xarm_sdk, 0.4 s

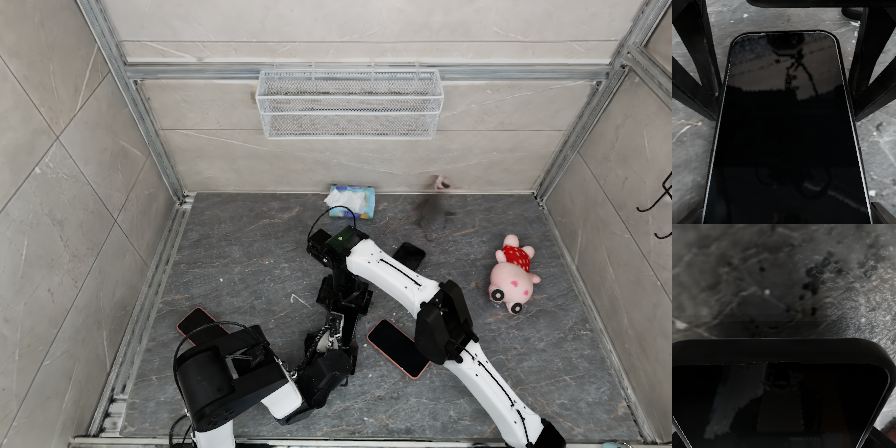R 329 53 28, -12 0 -99, -27 -96 3, 75. L 262 71 15, 84 -25 -48, -26 -96 4, 75. Camera -108 68 899, 63 1 -77, 1 -100 0
right.set_servo_cartesian([328.5, 53.4, 27.5, 178.1, 6.3, -16.1])
right.set_gripper_position(693)
left.set_servo_cartesian([261.8, 71.2, 15.1, 175.3, -60.9, -11.0])
left.set_gripper_position(702)

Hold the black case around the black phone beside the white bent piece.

right.set_servo_cartesian([331.5, 51.9, 33.4, 178.9, 5.2, -15.5])
right.set_gripper_position(531)
left.set_servo_cartesian([265.1, 66.2, 21.2, 181.0, -56.3, -16.0])
left.set_gripper_position(690)
